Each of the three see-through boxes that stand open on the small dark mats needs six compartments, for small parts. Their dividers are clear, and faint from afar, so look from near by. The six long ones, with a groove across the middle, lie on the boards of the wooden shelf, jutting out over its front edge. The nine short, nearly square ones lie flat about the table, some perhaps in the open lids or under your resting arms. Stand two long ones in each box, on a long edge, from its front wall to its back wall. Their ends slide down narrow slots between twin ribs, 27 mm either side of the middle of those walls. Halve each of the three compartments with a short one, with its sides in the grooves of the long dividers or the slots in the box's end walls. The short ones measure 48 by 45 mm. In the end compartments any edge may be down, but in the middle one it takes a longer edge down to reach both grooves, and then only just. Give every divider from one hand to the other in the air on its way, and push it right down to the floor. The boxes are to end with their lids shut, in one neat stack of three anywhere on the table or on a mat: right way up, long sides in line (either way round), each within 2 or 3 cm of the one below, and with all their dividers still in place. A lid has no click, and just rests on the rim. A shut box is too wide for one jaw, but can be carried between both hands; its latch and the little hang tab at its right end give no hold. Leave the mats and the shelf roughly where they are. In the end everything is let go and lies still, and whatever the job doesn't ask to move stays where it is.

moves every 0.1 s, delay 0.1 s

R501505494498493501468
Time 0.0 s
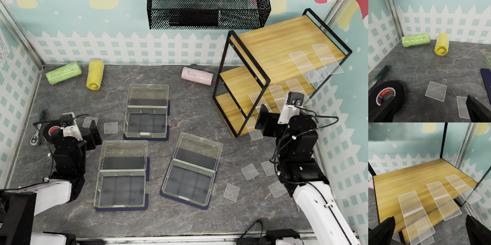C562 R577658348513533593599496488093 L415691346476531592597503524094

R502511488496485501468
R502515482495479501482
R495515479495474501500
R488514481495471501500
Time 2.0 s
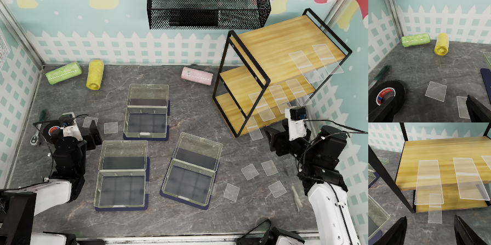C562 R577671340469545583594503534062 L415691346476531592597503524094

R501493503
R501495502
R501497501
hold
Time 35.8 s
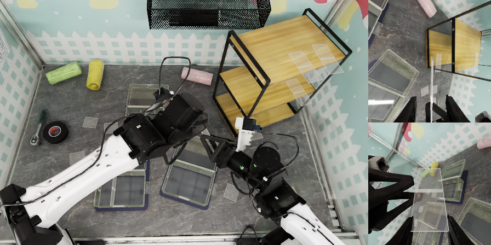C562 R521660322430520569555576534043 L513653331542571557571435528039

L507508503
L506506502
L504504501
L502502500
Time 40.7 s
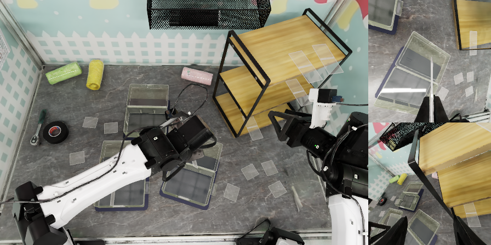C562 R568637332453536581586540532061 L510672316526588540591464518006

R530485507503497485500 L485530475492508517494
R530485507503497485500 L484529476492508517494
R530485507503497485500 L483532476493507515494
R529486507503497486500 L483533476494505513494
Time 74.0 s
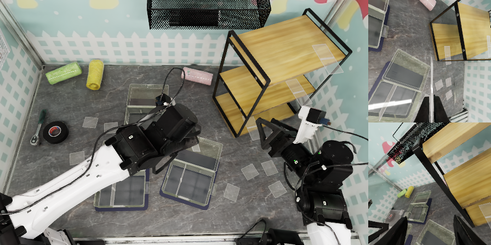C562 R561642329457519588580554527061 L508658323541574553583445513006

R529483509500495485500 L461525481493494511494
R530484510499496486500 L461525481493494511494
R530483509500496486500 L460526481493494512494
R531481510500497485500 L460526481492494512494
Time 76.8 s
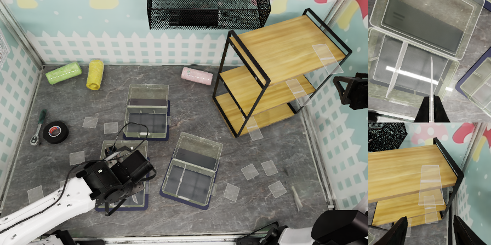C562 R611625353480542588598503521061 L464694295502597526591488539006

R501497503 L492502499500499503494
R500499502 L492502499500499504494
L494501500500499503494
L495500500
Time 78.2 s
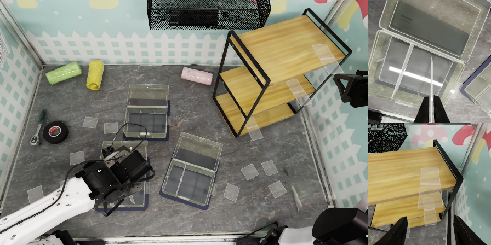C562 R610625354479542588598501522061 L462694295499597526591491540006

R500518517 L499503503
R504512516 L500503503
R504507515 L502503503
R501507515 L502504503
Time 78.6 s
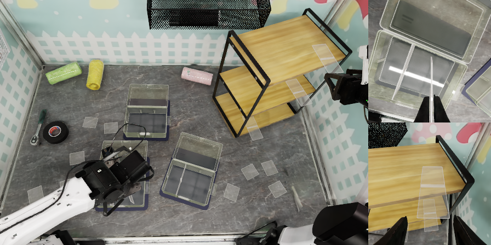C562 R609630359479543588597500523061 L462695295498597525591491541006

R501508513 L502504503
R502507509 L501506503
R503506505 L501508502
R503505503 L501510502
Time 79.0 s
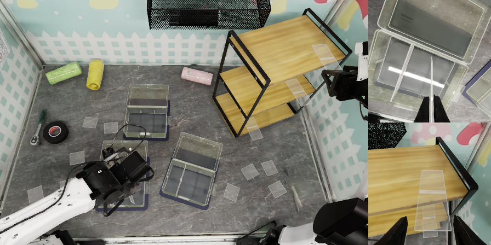C562 R608630363479542588597499523061 L462696295498597526591491541006

R502505502 L502510503
R502505502 L503508504
R502505502 L503505504
R501505502 L502504503
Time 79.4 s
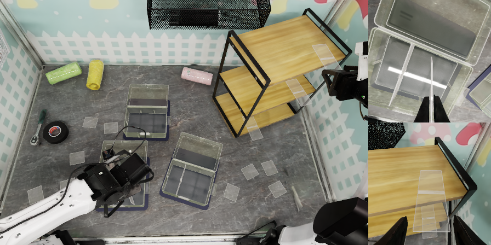C562 R609631363480542589597500522061 L461698295499597526591490541006

R501503501 L502503503
L501504502
L501503502
L501503501
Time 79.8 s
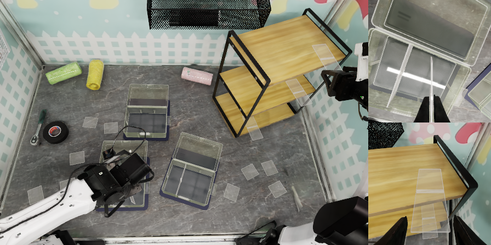C562 R609632363480542589598501522061 L462699295499596527591489541007

L500503501
hold
hold
hold
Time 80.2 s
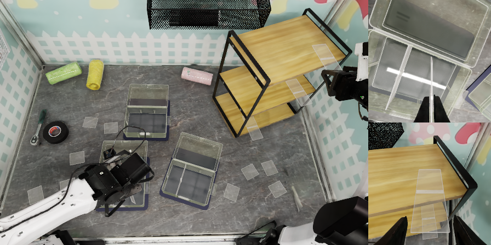C562 R609631363480541589598500522061 L462699296499596527591489540007

hold
hold
R500501500500499500460 L501500499501508502494
R500500500500499500460 L501500499501515504494
R500500500500499500460 L501499499501521506494
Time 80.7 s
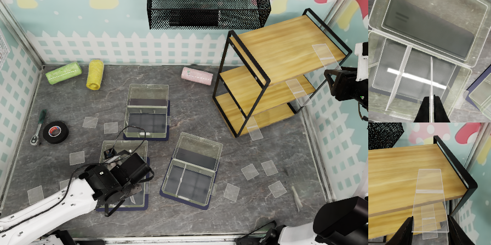C562 R609632363480541589598501522044 L462700296499596527592490538007

R500500500500499500460 L501498500501525507494
R500500500500499500460 L501498500501526507494
L501498500501527508494
L502498500501520506494
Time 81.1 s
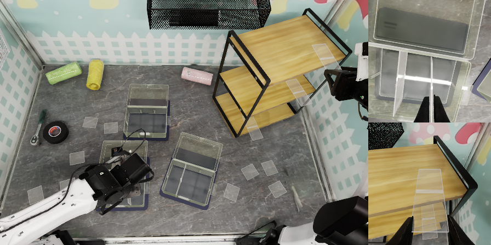C562 R609632363480541589598501522043 L462700296499596526599496517007

L502498500501513504494
L501498500501507502494
L501498500501503501494
L501498500
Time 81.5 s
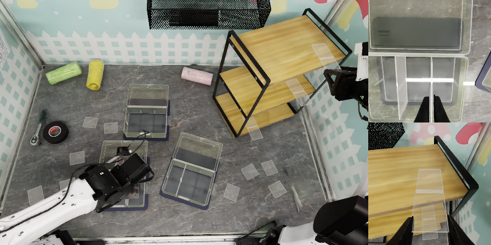C562 R609632364479541589597501522043 L462700296499596526600500504007

L501498500
L501498500
L501498500
hold
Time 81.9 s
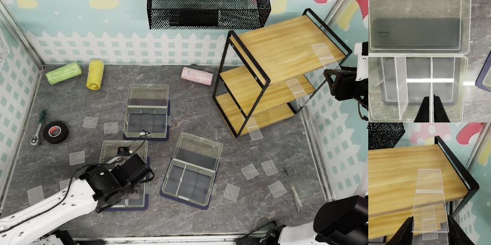C562 R609632364479541589597500523043 L462700296499596527600501503007

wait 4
L501502500
L501505500
L501505500
L500507501
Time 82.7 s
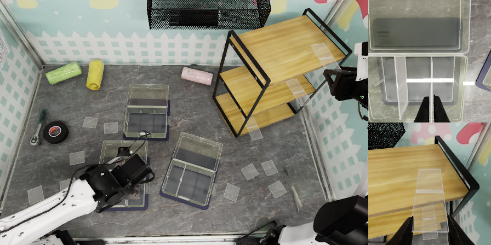C562 R609632363479541589597501523043 L462700296499596527600501503007

L500510500
L499512500
L499514500
L499512500
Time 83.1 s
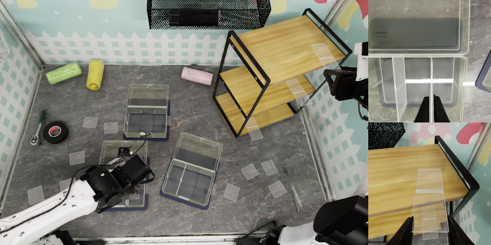C562 R609632363479541589597501523043 L462701296499596528600500503007

L499510500
L499507500
L499506500
L499507499
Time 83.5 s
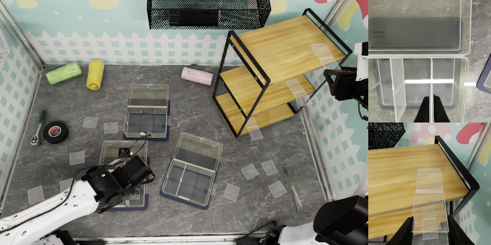C562 R609632363479541589597501523043 L462702296499596528600500502007

L499506499
L499506499
L499506499
L499506499
L499506499
L499506499
L499506499
L498506499
L498504499
L498502499
L498503499
L497503499
L497504499
L497504499
L498506498
L499507498
L499507498
L499507498
L499507498
L499507498
L498507499
L498507499
L498507499
L499507498
L499507498
L499507498
L499507498
L499507498
L498507499
L499499499
L500492500500500500494
L499490499
L498488498499500500494
L498488498
L499488499
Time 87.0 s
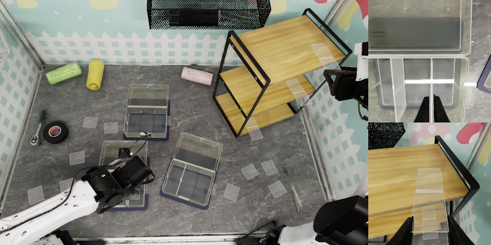C562 R609632363479541589597501523043 L462702296499596528600500503007

L500488500
L501488500
L501488500
L501488500
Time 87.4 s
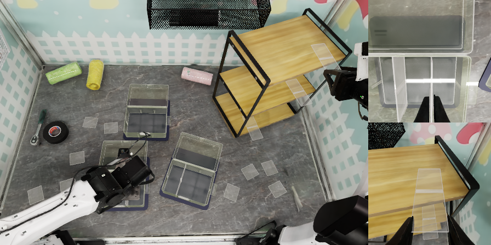C562 R609632363479541589597501523043 L461702295498596527600501503007

L501490500
L501493500
L501497500
hold
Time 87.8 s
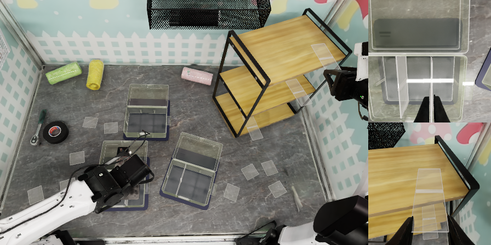C562 R609632363479541589597501523044 L461699295499596528600501503007

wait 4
L501501501
L501502501
L501502501
L501502501
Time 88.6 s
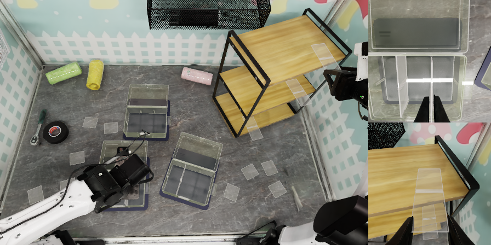C562 R609632363479541589597501523044 L462699295499596527600500503007

L500502501
L500502501
L500502500
L499502500
L499503500
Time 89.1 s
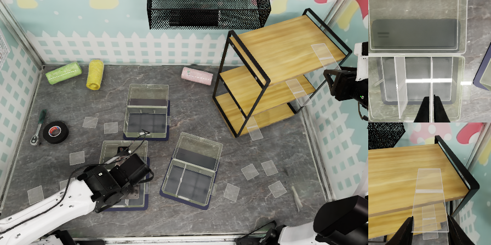C562 R609632363479541589597501523044 L462699296500596528600499502007

L499503499
L498503499
L498503498
L498503498
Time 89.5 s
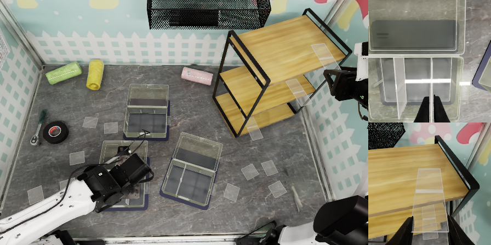C562 R609632363479541589597501523044 L462699296501596528600499502007

L498502499
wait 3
L499502499
L499502499
L499502499
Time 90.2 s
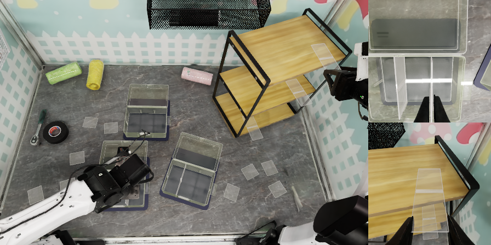C562 R609632363479541589597501523044 L462699296500596527600499502007

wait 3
L500503501
L500505501
L500507501
L500507501
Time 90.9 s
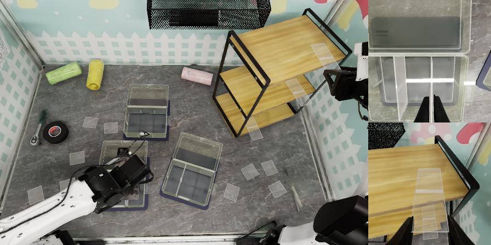C562 R609632363479541589597501523044 L462701295499596527600500502007

L501507501
L501507501
L501506501
L501503501
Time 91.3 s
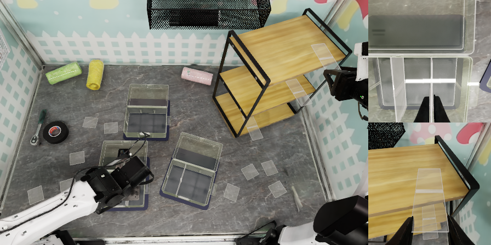C562 R609632363479541589597501523044 L461703295499596527600500503007

hold
hold
hold
L500504500
L500508500
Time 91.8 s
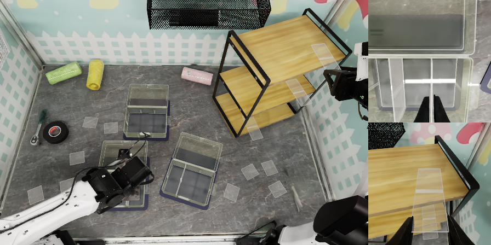C562 R609632363479541589597501523044 L462704296499596527600500503007

L500510500
L501510500
L501508501
L501508501
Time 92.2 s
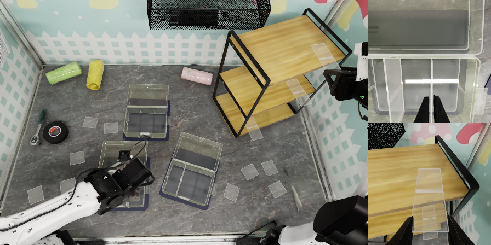C562 R609632363479541589597501523044 L461707295499596527600500502007

L501508501
L501505501
L501503501
L500502500
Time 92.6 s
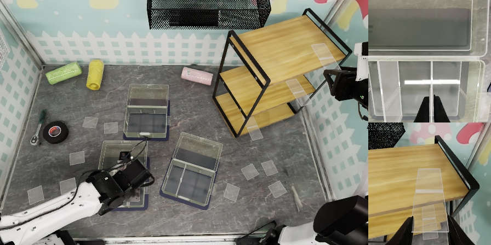C562 R609632363479541589597501523044 L462708296500596528600500502007

L500502500
hold
L500502500
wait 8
R498494489 L500501500500500500534
R497487478 L500500500500500500534
R494487464 L500499500500500500524
R492488456 L501495501
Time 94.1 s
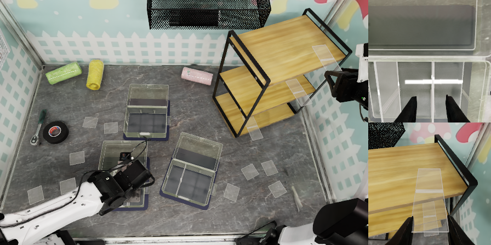C562 R609630360480542588598501521044 L461710295499596527600501503039

R488493453 L502494501
R489498467500496501490 L501494500
R487502468500496502490 L501488500
R485505466500496503490 L501482500
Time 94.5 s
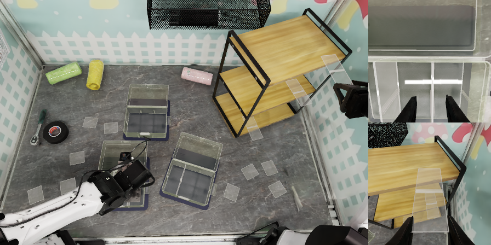C562 R608627347483542589598500519044 L461710295499596527600500503039

R482507459501497504490 L502476501
R484500469502496502490 L503478502
R477503474503496505490 L504471503501499497500
R472511477503497508490 L505464503500499497500
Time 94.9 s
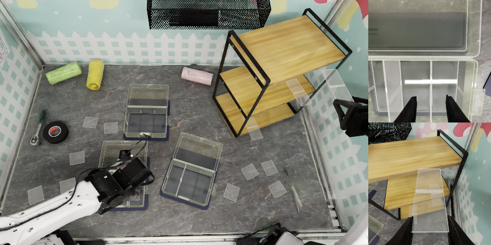C562 R605628335483541589598502518044 L462706296499596527600500503039

R467519473502499512490 L508455506500498495500
R476509481504500510490 L506463504500498495500
R477504485506501510490 L508469505499497493500
R475508487506501512490 L511473507498496491500
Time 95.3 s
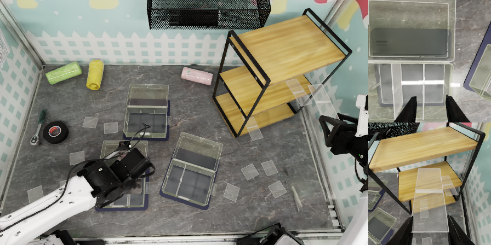C562 R596633326480539590598511517043 L464694299503596529600495504039

R469516484505502515490 L519468513498494487500
R475508488505501512490 L518473511499495489500
R475506489505501512490 L519476511498495489500
R475507488505502513490 L520477510497495488500
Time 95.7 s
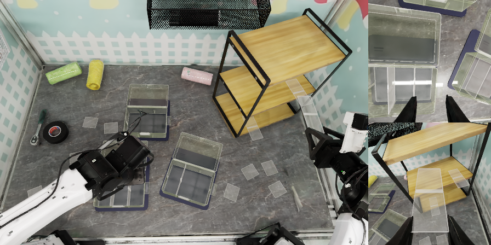C562 R588639319479535591597521514044 L469687303512595530599485509039

R469516485504503515490 L523471515498493486500
R477510488504503512490 L520475512499495488500
R479508489504504512490 L520474512499495487500
R480509489504505513490 L521474513498494487500
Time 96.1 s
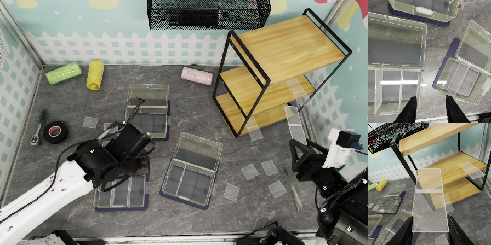C562 R578643313477529593594531513044 L474680308521593531596474514039

R474518485503505516490 L525469517498493485500
R482511489503506512490 L521474513499495487500
R483509491502507513490 L521474512499495487500
R481509493501508513490 L522473513498494486500
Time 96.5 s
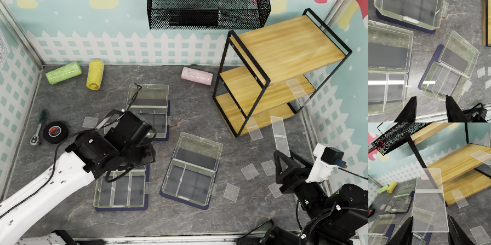C562 R569649307474525593590542514043 L479673313529590532591464519039

R474513491501508515490 L527466519499493484500
R489508496501511512490 L522472515499495487500
R497502510499515510490 L521472514499495486500
R500497522497516509490 L523472515499494485500
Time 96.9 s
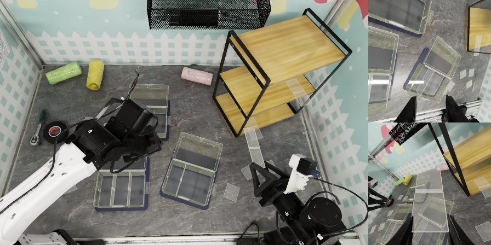C562 R555654301462524590583552521043 L485666317537587533585454524039

R481496524496508509490 L527466519499493483500
R485494521498507507490 L523471515500495486500
R482487522500504508490 L523469516501495485500
R477481523500501509490 L524469517501495485500
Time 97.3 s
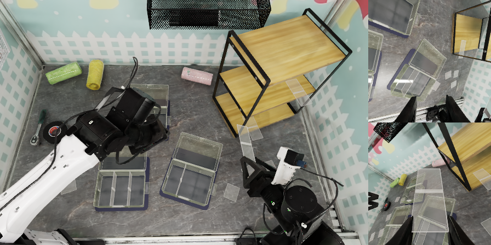C562 R549658306465532588582555513044 L490659322545582535578445530039

R467479526499496509490 L528463521501494482500
R470477520501496509490 L524468518501495485500
R467475519502493510490 L527477516501496486500
R462474519501492511490 L530486515501496488500
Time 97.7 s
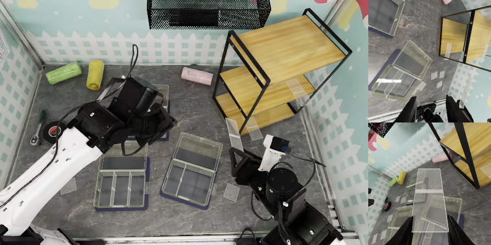C562 R542659312464538585581558509044 L495652327552577538569437534039

R458473522500490511490 L534490517501496488500
R463477518500491509490 L531489514502497489500
R467477514501492509490 L524486509503499491500
R471477512501493509490 L516483505503500492500
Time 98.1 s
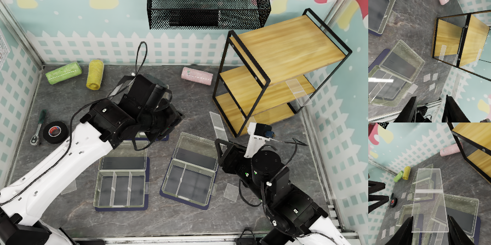C562 R531659318456543579578561510044 L501654331554574539563433539039

R472475512502493509490 L512483504504500494500
R474478512502494508490 L511485503503501494500
R478481509502494507490 L511486502503501495500
R481482508502495507490 L510486502503501495500
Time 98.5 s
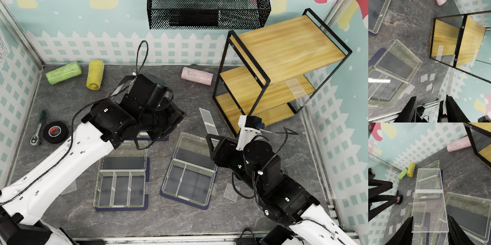C562 R525657321452544576576564512044 L502653332555573540562432539039

R482481507503496507490 L509488502503501496500
R483481508503496506490 L507494501501501497500
R484482508503496506490 L504498500
R484482508503496506490
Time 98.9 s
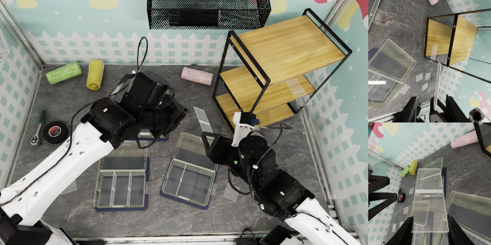C562 R522657322449544573574566512044 L504649332558570542560428536039

R486482506503497505490
R489482506504498505490
R491482505504499505490
R492484504504499504490
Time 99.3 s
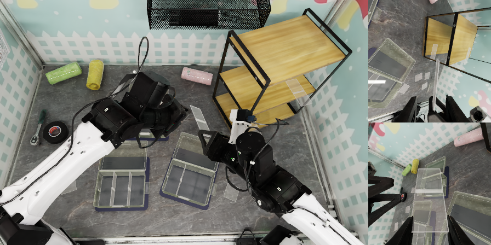C562 R520656323447544572573567513044 L505649332559570541559428537039

R493484504504499504490
R493484504504499504490
R494486503504499504490
R496491502503499503490
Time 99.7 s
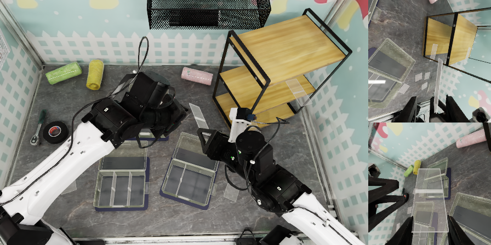C562 R519654324446542573572568514044 L505649332559570541559428537039

R497496501
hold
hold
hold
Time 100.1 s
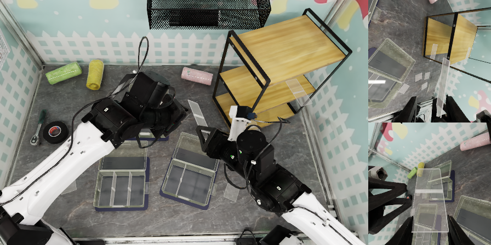C562 R518652324445539574571569516044 L505649332559570541559428537039

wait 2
L507498501503503502500
L513496503505506503500
L517495504507508504500
L513499505507507504500
